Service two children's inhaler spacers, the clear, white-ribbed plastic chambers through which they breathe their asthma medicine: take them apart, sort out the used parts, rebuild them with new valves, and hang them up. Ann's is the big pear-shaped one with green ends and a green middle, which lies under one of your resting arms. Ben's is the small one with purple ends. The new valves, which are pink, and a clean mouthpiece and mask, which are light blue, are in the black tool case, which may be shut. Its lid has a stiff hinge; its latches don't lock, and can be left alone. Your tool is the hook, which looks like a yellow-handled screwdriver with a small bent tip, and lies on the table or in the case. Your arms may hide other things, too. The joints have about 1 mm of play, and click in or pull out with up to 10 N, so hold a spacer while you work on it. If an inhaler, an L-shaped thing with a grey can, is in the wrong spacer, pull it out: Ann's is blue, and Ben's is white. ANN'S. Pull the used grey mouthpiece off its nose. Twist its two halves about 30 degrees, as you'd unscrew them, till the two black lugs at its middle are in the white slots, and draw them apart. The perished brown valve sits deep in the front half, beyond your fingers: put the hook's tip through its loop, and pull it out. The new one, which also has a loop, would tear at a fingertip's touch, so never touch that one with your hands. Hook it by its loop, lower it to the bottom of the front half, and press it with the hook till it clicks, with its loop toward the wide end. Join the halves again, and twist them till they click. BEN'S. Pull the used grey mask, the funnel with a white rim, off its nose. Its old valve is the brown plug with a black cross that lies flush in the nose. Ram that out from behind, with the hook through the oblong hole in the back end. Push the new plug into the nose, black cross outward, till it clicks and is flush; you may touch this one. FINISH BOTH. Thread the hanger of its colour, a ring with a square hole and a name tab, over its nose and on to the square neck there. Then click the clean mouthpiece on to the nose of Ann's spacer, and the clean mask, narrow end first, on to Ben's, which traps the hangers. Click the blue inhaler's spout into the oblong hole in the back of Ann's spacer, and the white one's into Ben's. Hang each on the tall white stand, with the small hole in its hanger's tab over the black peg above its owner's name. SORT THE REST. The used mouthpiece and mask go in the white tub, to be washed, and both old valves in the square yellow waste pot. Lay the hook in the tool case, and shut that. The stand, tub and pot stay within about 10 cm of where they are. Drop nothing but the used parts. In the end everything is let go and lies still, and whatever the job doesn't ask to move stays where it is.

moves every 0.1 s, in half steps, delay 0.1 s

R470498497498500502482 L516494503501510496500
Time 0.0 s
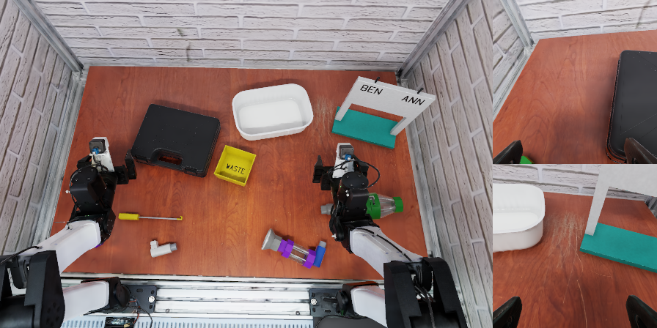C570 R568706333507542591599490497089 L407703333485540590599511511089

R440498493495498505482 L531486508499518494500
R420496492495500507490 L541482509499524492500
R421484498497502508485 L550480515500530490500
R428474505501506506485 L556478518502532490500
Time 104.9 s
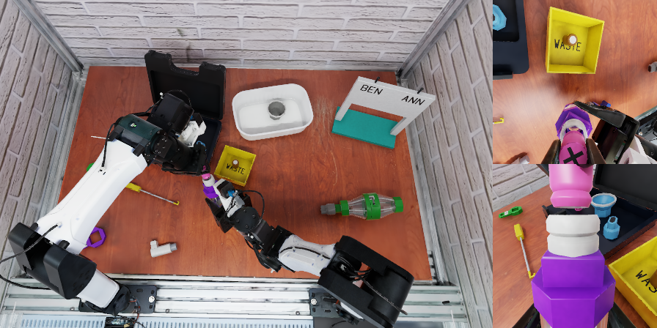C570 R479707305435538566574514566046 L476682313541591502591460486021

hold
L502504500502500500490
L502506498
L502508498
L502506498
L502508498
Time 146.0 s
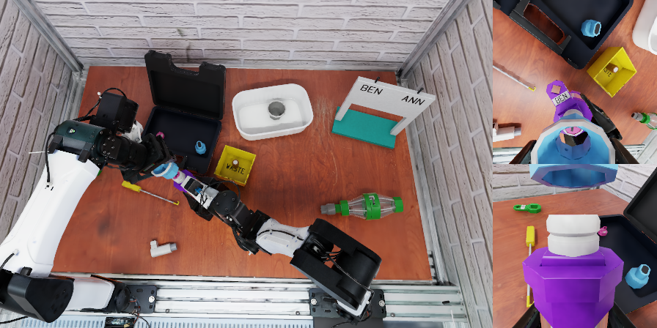C570 R462705311425533557557488581046 L451676315534593514581464546061

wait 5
L502508498
L505512497
L505510497
L507508497
L506508499502502498490
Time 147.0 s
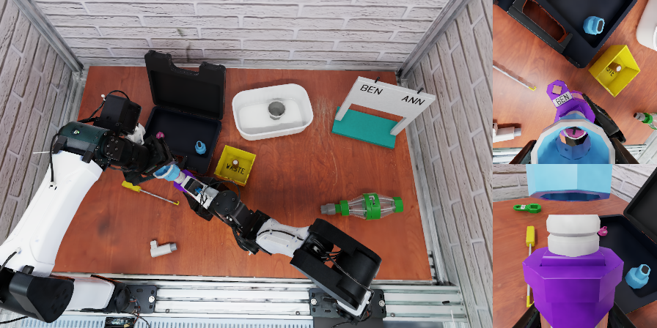C570 R462705311425533557557488581046 L452678315534593513581464546061

L504506499
hold
L502492502
L502492500
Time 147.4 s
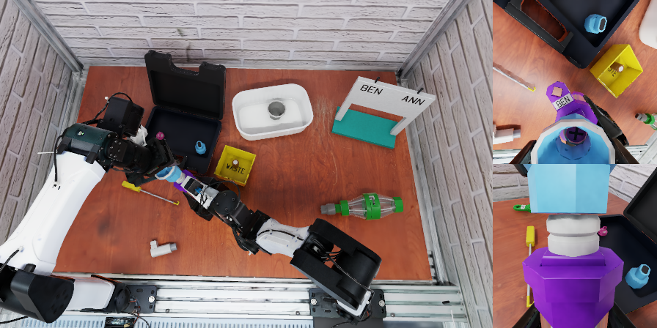C570 R462705311425533557557488581046 L452680314534593512581464546061

L502492498
L500492498
L500492498
L500494498
hold
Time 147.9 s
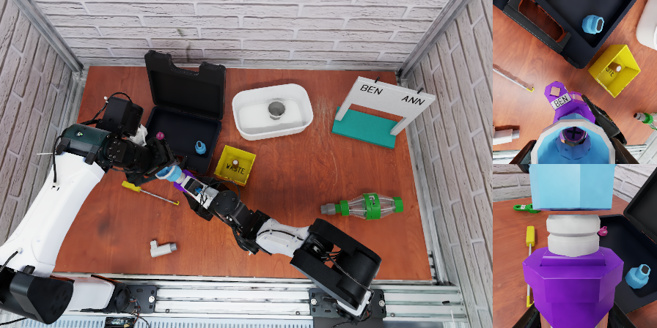C570 R462705311425533557557488581046 L453680314534593513581464545061

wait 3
L500502498
L502504498
L502506498
L502508498
L504512499
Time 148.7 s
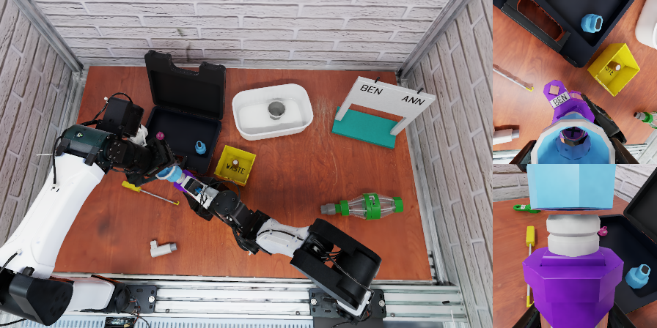C570 R462705311425533557557488581046 L453680314534593513582464545061

L504514499
L508518499
L508520499
L509522497
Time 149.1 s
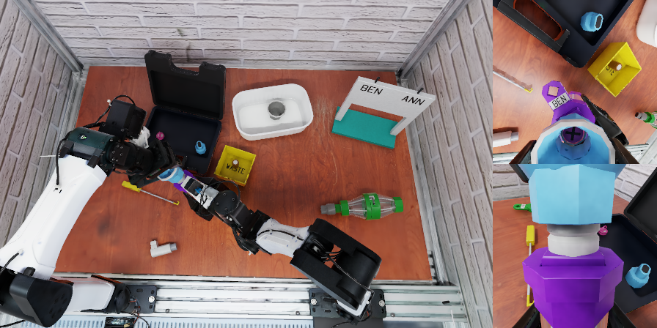C570 R462706311425534557557488581046 L454681314535593513582463544061

L509520497
L509520497
R498494502 L511520496
R497490504 L511520496
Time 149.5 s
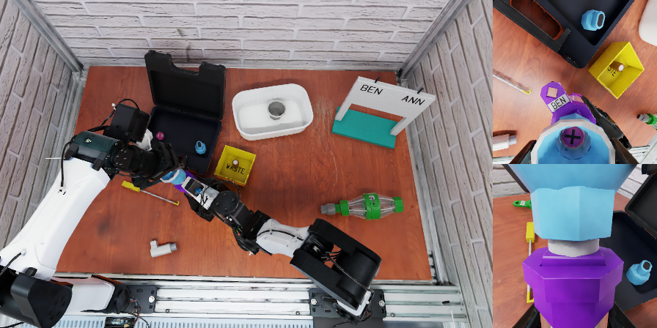C570 R462707311426535557557488582046 L455684313534593514582463544061

R495488503 L511516498
R493484505503500505490 L509514497
R493484503503500505490 L507512495
R493484505503500505490 L507514495
